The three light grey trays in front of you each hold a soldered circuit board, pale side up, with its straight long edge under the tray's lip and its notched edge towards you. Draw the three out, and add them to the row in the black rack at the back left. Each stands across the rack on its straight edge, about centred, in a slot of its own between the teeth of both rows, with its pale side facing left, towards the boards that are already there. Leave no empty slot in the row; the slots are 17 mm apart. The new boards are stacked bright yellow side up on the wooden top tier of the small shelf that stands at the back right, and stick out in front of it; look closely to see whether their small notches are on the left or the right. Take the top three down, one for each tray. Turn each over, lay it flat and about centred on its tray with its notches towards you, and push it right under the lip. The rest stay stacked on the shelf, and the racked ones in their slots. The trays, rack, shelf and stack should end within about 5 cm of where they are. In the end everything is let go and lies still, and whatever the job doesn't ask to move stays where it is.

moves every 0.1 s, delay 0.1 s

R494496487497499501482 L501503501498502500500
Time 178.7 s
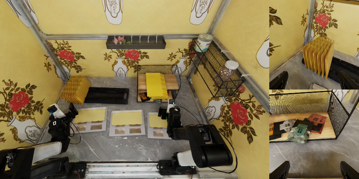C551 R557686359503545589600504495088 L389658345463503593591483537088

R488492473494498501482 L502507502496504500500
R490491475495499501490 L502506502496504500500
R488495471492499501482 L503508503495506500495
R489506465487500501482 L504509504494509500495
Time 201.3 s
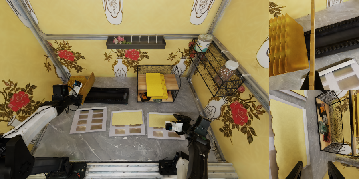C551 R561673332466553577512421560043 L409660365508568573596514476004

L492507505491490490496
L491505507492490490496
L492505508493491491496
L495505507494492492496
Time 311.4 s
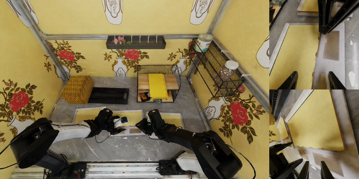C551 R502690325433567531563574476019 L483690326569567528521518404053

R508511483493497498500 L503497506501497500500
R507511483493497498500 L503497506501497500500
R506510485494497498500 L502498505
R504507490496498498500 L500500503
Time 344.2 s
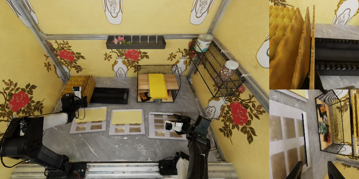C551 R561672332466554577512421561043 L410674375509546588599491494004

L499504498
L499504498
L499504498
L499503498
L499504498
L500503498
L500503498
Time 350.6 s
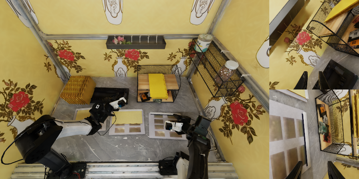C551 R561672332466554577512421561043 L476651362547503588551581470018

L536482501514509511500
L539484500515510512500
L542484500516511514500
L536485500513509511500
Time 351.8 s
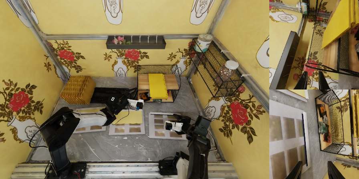C551 R561672332466554577512421561043 L505644366567495574515599493018

L523500496506506509500
L523498497505506508500
L522496496505505507500
L520497496505505506500
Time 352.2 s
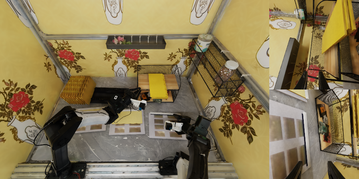C551 R561672332466554577512421561043 L509644367570497571508600497018

L519498496504505506500
L519499496504505506500
L519498496504505506500
L517497496503504505500
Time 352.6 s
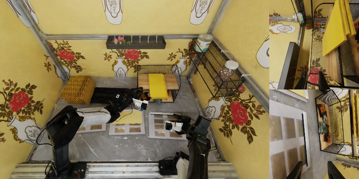C551 R561672332466554577512421561043 L512644367572498569503600500018

L513498495502503503500
L510499495501503502500
L509499495501503502500
L509499495501502502500
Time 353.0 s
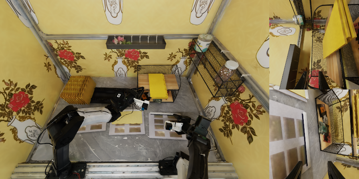C551 R561672332466554577512421561043 L514643367573498568501600502018

L509499496
L508499496
L505499498
hold
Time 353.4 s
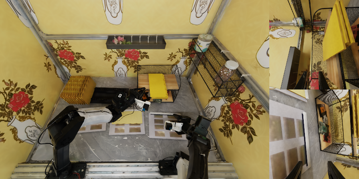C551 R561672332466554577512421561043 L516643366574499567500600502018

hold
hold
hold
L503508507
L505518514
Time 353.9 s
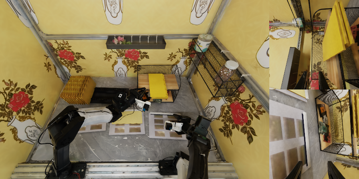C551 R561672332466554577512421561043 L516644366574499567499600502018

L507526520
L506527520
L501512516
L501501514503499496500
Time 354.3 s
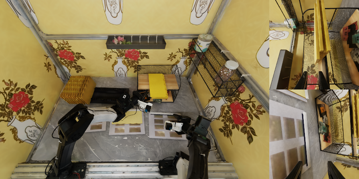C551 R561672332466554577512421561043 L520655370575503566496600499018

L503494512504499495500
L506493510504500495500
L506497507502500497500
L506497504
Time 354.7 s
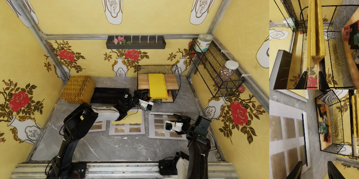C551 R561672332466554577512421561043 L522656373575501566498600501018

L507494502
L507495502
L508499501
L507503500
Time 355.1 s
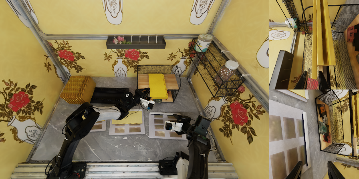C551 R561672332466554577512421561043 L525654375575498566500600503018

L504505500
L500505501
L499504501499498500490
L499503501499498500490
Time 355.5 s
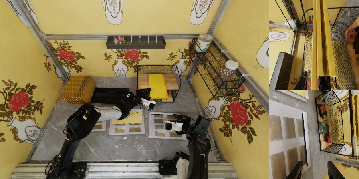C551 R561672332466554577512421561043 L526654374576498565500600503016

L499502501499498500486
L499500501500499500492
hold
L499498500
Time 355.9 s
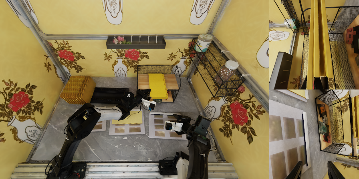C551 R561672332466554577512421561043 L526655374575499566499600502004

L499495501
L499493501
L499493501
L499493500
L499493500
L499493500
L499493501
L499493500
L499493500
L499493500
L499493500
L499494500
L499494500
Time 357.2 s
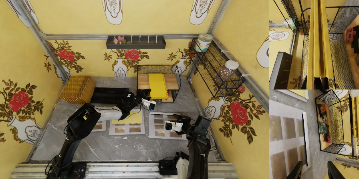C551 R561672332466554577512421561043 L526655374575499566499600502004

L499494500
L499494500
L499495500
L499495500
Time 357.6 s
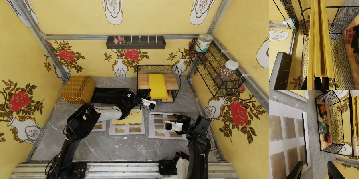C551 R561672332466554577512421561043 L526655374575500566498600501004

L499495500
L499495500
L499495500
L499495500
L500495500
L500495500
L500496499
L500496499
L500496499
L500497500
L500498500
L500498499
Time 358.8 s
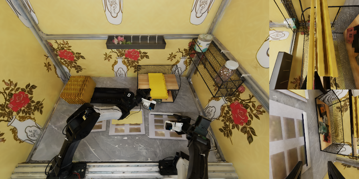C551 R561672332466554577512421561043 L526654374575500567499600502004

hold
hold
L499492498
L498486496
L497485484
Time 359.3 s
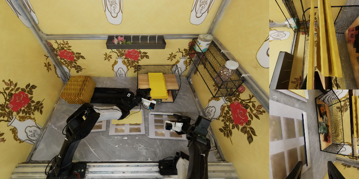C551 R561672332466554577512421561043 L526653374575498567500600503004

L496489474
L497500462498500502496
L500507456497500502496
L499509455
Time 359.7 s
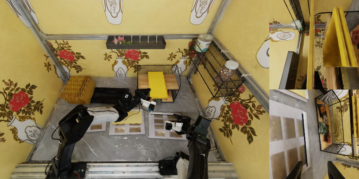C551 R561672332466554577512421561043 L524646366575497566501600504004

L495507457
L492503459
L489501460
R493492496504498500500 L482502463
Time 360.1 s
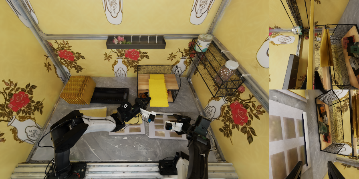C551 R561672332466554577512421561043 L523648350576500565499600502004

R486484492507495501500 L475504467
R479478488509493501500 L469506471500497500496
R473477485508491503500 L465507477499497500496
R469476483508489504500 L463507481499497501496
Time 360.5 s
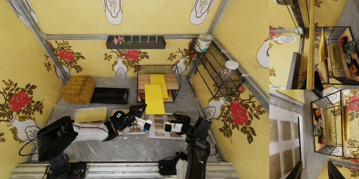C551 R558666331464547581508415553043 L515648339575499566499600502004

R469475483508489505500 L461507484
R478481488505492505500 L473507491
R478478488506493505500 L473509491
R477474487507492504500 L469511492498498501496
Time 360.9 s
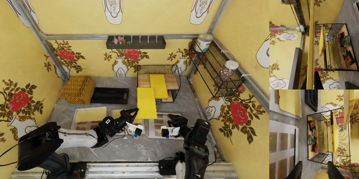C551 R549660326455539580504411545043 L504647332575499566500600502004

R472466485511491503500 L460515489497498502496
R480473490507494503500 L471511493498498502496
R481474490507494504500 L473509492
R481474491508495503500 L471513491497500502496
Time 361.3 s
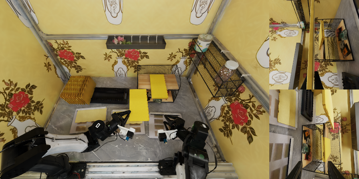C551 R541653322446531578501407537043 L493648329573499569500600502004

R476468489511494503500 L461517487496500503496
R485473494509497502500 L473515491496500502496
R491475499509501502500 L475517490495501503496
R493476502509502501500 L473523489494501505496
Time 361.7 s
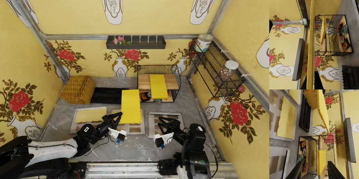C551 R532648317436525573499405531043 L482646325572496570502600504004

R486474500511500501500 L463527487493500506496
R483474501513500502500 L475524491493500505496
R481473504515501503500 L491523496493501505496
R479476508515502504500 L502527500492502507496
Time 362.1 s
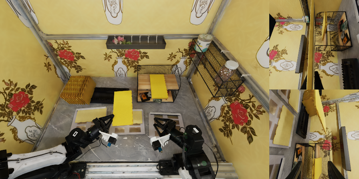C551 R524644314428520567496403524043 L472646321571494571503600506004

R481481513514504504500 L503528501492502507496
R484484517513506504500 L503526501492501506496
R489484518512507505500 L502524502493501506496
R491482516511507505500 L501521501494501505496
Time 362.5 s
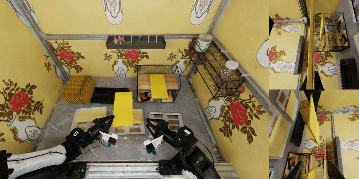C551 R514643313423514562495401515043 L472648321572498570501600503004

R493481514511506505500 L500514500496501503496
R494481511510505505500 L500506500
R496484510510505505500
R496485509509504504500
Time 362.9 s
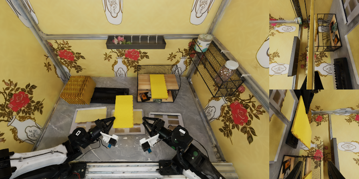C551 R510642315422509562496401510043 L472653321572504569497600498004

R495486508509503504500 L500498500
R495487508508503504500 L500498500
R496487507507503504500 L500498500
R500487506506503504500 L500498500
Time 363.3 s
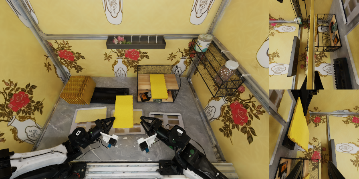C551 R507641315422506562497400506043 L472653321572504569497600498004

R502487506506504503500 L500498500
R503488506505504503500 L500498500
R503489506505504503500 L500498501
R503490505504504503500 L500498500
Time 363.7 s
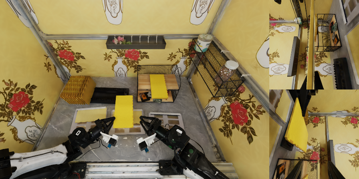C551 R507640315421504562498400504043 L472653321572504569497600498004

R503492504503503502500 L500498500
R502496503502503501500 L500498500
R501498502 L500498500
L500498500
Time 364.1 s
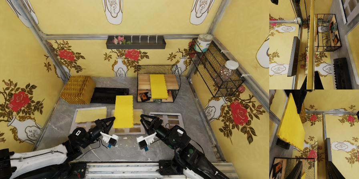C551 R508638317423501564500400501043 L472653321572504569497600498004

L500498500
L500498500
L500498500
hold
